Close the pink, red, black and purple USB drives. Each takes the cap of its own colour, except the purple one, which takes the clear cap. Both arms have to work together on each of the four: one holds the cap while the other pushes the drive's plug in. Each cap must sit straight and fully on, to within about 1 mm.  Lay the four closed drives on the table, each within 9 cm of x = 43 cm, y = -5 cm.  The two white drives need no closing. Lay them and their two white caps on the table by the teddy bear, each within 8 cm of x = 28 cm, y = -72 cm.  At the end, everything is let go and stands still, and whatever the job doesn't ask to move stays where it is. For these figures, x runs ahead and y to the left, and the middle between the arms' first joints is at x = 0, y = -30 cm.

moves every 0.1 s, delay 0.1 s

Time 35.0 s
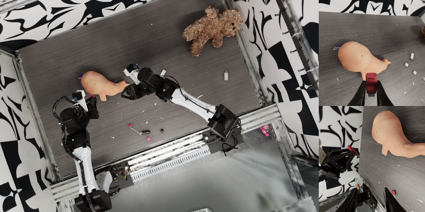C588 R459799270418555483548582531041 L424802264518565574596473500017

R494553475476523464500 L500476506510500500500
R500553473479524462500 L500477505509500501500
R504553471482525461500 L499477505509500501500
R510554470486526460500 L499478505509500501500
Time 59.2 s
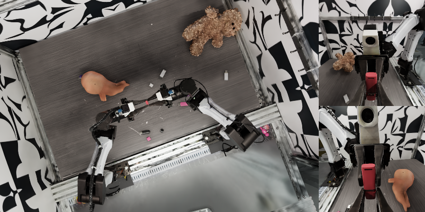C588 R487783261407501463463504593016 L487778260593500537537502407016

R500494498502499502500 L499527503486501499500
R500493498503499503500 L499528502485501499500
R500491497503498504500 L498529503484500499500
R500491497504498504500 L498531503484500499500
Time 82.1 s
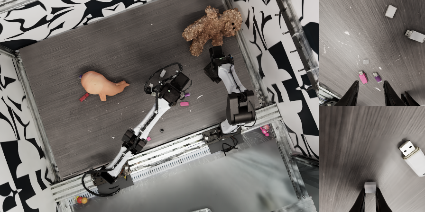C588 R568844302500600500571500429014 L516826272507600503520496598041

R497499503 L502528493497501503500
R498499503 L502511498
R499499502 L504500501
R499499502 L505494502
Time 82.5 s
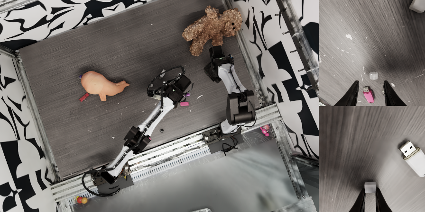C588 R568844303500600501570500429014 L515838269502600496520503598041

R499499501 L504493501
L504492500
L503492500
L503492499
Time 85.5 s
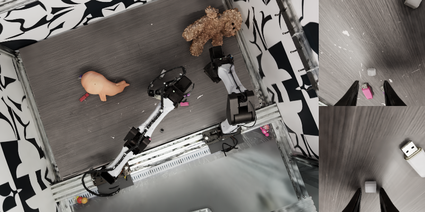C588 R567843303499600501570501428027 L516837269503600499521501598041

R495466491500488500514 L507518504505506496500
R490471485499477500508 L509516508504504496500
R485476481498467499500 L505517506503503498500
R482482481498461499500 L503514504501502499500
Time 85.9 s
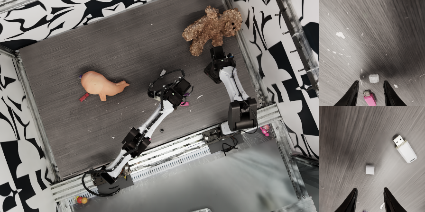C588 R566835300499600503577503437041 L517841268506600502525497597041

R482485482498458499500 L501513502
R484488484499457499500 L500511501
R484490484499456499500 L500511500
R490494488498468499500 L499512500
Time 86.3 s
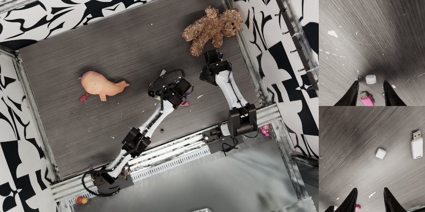C588 R560830296498600503595503470041 L518842269507600503525495597041

R495497491498480499500 L499512499
R500500494498489499500 L499511499
R500500495498494499500 L499511499
R500500496498496499500 L498511499
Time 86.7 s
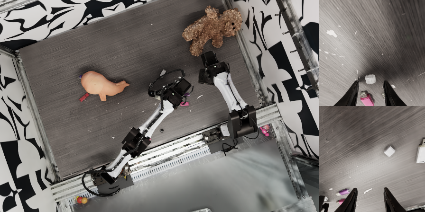C588 R558829294498600502599503489041 L518842269507600503525495597041

R500500496498497499500 L498512499
R500500496499497500500 L498511499
R500500496499497500500 L498511499
R500500496499497500500 L498511499
R499499497 L498511499
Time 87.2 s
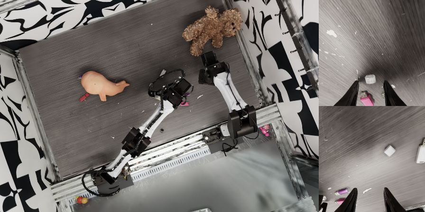C588 R559830294498600501600502491041 L518842269507600503525495597041

R499498498 L498512499
R499499498 L498511499
R499499498 L498512499
R499499498 L498511499
R499499498 L498511499
R499499498 L498512499
R500499498 L498511499
R500499498 L498511499
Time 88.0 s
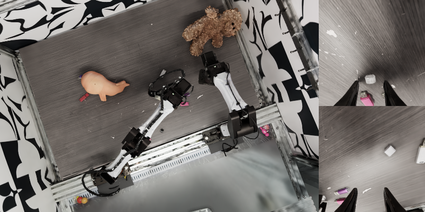C588 R559830294498600501600502492041 L518842269507600503525495597041

R500499498 L498511499
L498512499
L498512499
L498511499
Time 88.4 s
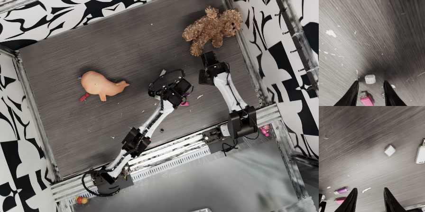C588 R559829294498600501600502493041 L518842269507600504526495597041

L498511498
L498511498
L498511498
L498510499
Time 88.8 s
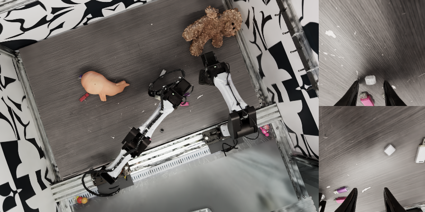C588 R559829293498600501600502493041 L518842269507600503526495596041

L499509499
L499509499
L499508499
L499511499
L499514499
L499517499
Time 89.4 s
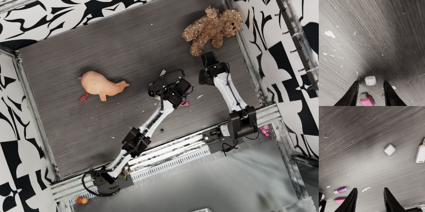C588 R559829293498600501600502493041 L518842269507600504526495596041

L498517498
L499515499
L499514499
L499513499
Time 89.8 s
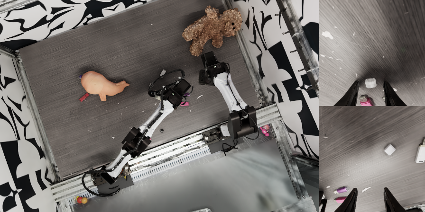C588 R559829293498600501600502493041 L518843269507600504526495596041

L499514499
L499514499
L499514499
L499513499
L499513499
L499513499499501501494
L499513499499501501494
L498513499499501501488
L498513500499500501488
L498513501499500501488
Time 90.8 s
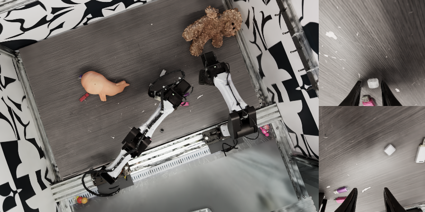C588 R559829293498600501600502493041 L518844268506600502527496596029

L499513503500500500488
L500512504500500500488
L500512504501500500490
L500512504501500500491
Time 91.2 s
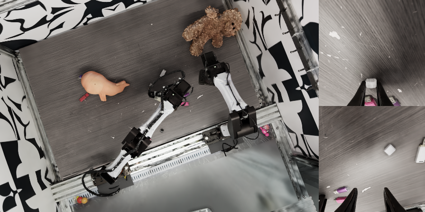C588 R559829293498600501600502493041 L518844267506600501527497596016

L500512504501500500494
L500512504501500500494
R496493499500493500500 L500501504501500500504
R493487498500487500500 L500490504
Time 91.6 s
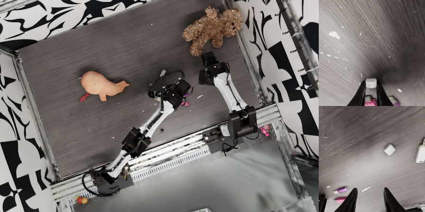C588 R559829293498600501600502493041 L518844267506600501527497596016

R488485496500475500500 L500479510502503497500
R484484497501467500500 L500468515503505494500
R483488496501461500500 L495460524506512487500
R483492495501459500500 L489453532509517481500
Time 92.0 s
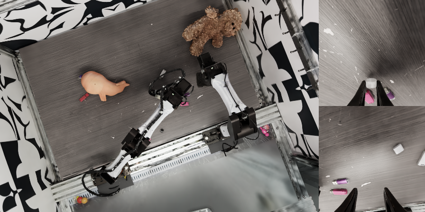C588 R555827291498600499599502517041 L519839270510599504530493595016

R484495494501458500500 L485448537515522477500
R484496495501457501500 L487445538520525475500
R484498494501456501500 L490448534525528476500
R484500494501456500500 L493452532528529477500
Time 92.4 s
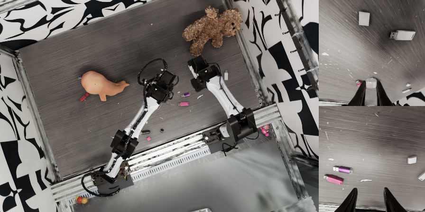C588 R549826288498600498583503555041 L509827280528595512542476588016

R484502493501456500500 L492454530531529479500
R485504492501456500500 L491452529534529481500
R486506492501457500500 L488449526537528483500
R486508492501457500500 L485446524540527485500
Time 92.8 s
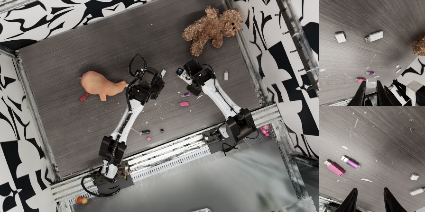C588 R544827284498600497552503585041 L502818285547585524555450568016

R486509492502457501500 L484445518542526488500
R486510492502456501500 L484444515544525490500
R486512492502456501500 L483445510545524492500
R486512493502456501500 L482445507546523494500
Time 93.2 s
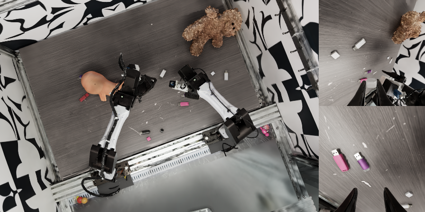C588 R539830280500600496512504599041 L493809288561570537560429536016

R488516494502462501500 L481447503547522496500
R490519495501467501500 L481447499548522498500
R494515499501479500500 L481449494549521500500
R496509503501488500500 L481449490550520502500
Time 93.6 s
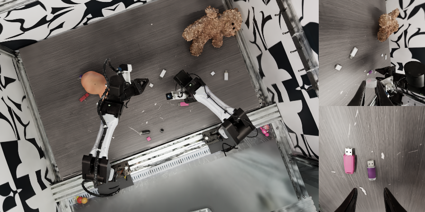C588 R536834276500600497475503597041 L484801286569554548562422499016

R497506504501494500500 L482451485550519504500
R499506503500497499500 L482452482551518506500
R500506502 L483455478551517508500
R501506501 L484458475551516509500
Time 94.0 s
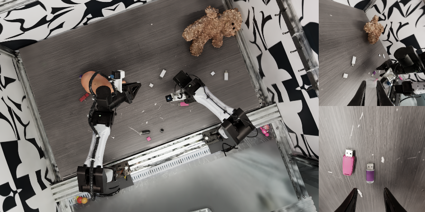C588 R535834277499600498468501595041 L475795280574539556564432463016

R501506501 L485461471551515511500
R501506501 L486463469551514512500
R501506501 L489467470546512512500
R501506501 L493470473541511511500
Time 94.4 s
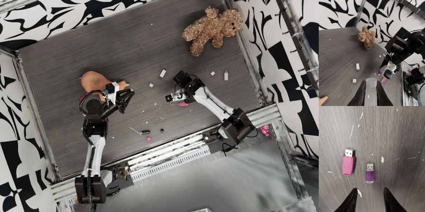C588 R535834277499600498468501595041 L469790271576524560564458436016

R501505501 L498474482531509508500
R500503501 L501478490522507505500
L502482495515505503500
L501486496511504502500
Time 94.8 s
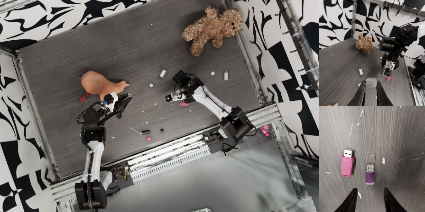C588 R535836277500600497467503595041 L467787267578516560562479425016

L501488497509503501500
L500488497508503501500
L500489497508503501500
L500489497508503501500
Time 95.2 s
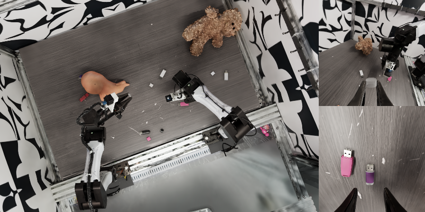C588 R535836277501600497467503595041 L468786267579516560562481424016

L500489497507503501500
L500489497507503500500
L500489497507503500500
L500489497507502500500
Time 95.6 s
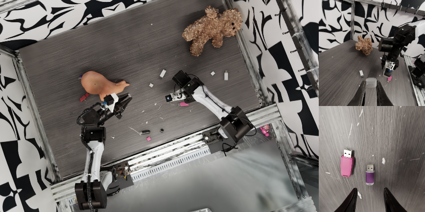C588 R535836277501600497467503595041 L468786267579515560562482423016

L500490498506502500500
L500491498506502500500
L500490498506502500500
L500490498506502500500
L500490498506502500500
L500490498506502500500
L500490498506502500500
L500491498506502500500
L500491498506502500500
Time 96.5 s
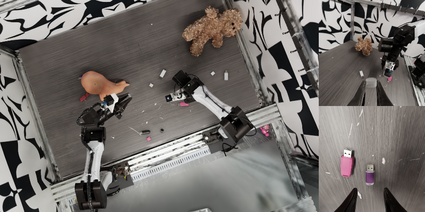C588 R535836277501600497467503595041 L468786267579515560561483423016

L500492498505502500500
L500493498504502500500
L500494498503502500500
L500494498503502500500
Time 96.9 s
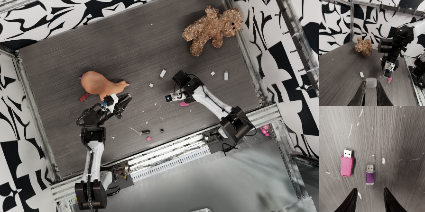C588 R535836277501600497467503595041 L468785267579514559561484422016

R499506499500502501500 L500494498503501500500
R499512498500503501500 L499494498503501500500
R499513497500503500500 L499494498503501500500
R501516495 L499494499503501500500
R500515496 L500494498503501500500
R501514497 L500494498503501500500
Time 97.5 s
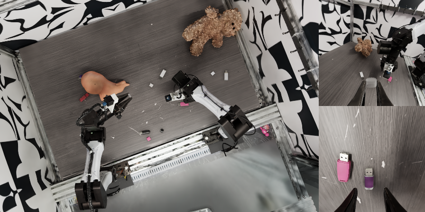C588 R535839277500600498469502595041 L468785267579514559561484422016

R501513497 L500494498503501500500
R501512497 L500494498503501500500
R501512497 L500494498503501500500
R502511497 L500494498503501500500
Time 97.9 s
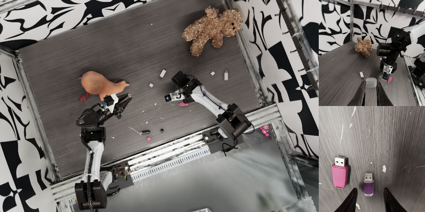C588 R534842277500600498469502595041 L468785267579514559561485422016

R502510496 L500495499503501500500
R502507496 L500497499
R502506496
R502505496
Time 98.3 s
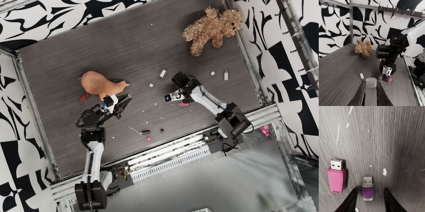C588 R534843277500600498469502595041 L468783266580512559560487421016

R503505495
R503505495
R503505495
R503504495
R503504495
R503504495
R503504495
R503504495
R503504495
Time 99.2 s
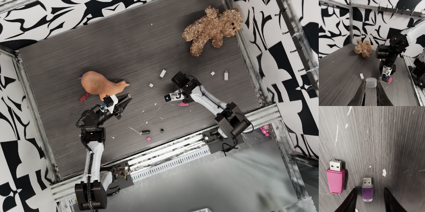C588 R534844277500600498469502595041 L468783266580512559560487421016

R502503497
hold
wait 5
R501501499500500500494
R501501499500500500494
